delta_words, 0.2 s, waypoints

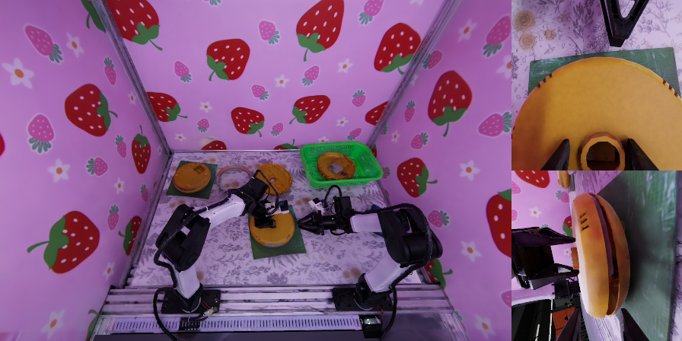R 190 809 383, -95 31 8, 31 95 -4, 33. L 70 800 398, 58 81 4, 5 2 -100, 50. Camera 874, 0 77 64, 100 0 0

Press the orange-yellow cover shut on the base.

R tipaway 0 open 1 L left 3 down 10 near 5 tipnear 1 tipleft 1 open 1
